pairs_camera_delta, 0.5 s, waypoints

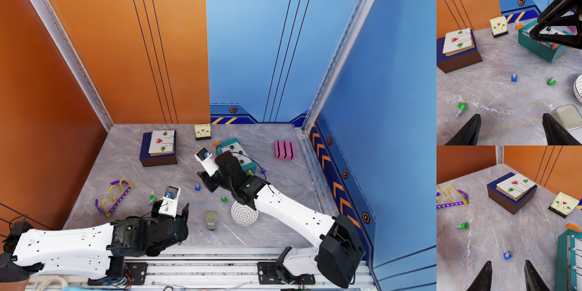R -55 96 773, -62 -13 78, 66 -62 42, 35. L -142 203 710, 19 -33 93, 96 25 -10, 68. Camera 879, 0 -65 -76

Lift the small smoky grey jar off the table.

R: position x=+3 y=-1 z=-1 rotation rx=+0.2 ry=+0.3 rz=+0.3 grip=+1 | L: position x=+59 y=+55 z=+10 rotation rx=+9.3 ry=-1.3 rz=-11.1 grip=+1
